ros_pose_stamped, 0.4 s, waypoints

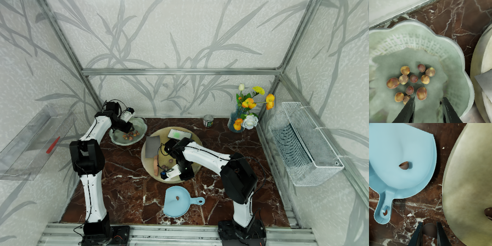R 221 -62 103, -9 -2 -100, 97 24 -9, 20. L 553 276 112, 42 -26 -87, -50 -87 2, 35. Camera -112 -62 888, 67 -1 -75, -3 -100 -2
right_pose: {position: {x: 0.2214, y: -0.0623, z: 0.1027}, orientation: {x: -0.617, y: -0.786, z: 0.033, w: 0.029}}
right_gripper: {position: 0.0197}
left_pose: {position: {x: 0.5525, y: 0.2758, z: 0.1117}, orientation: {x: 0.935, y: -0.249, z: 0.242, w: 0.074}}
left_gripper: {position: 0.0348}

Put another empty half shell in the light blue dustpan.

right_pose: {position: {x: 0.1611, y: -0.0363, z: 0.1076}, orientation: {x: -0.624, y: -0.780, z: -0.026, w: 0.041}}
right_gripper: {position: 0.0161}
left_pose: {position: {x: 0.5144, y: 0.2118, z: 0.1373}, orientation: {x: 0.900, y: -0.344, z: 0.249, w: 0.098}}
left_gripper: {position: 0.0343}
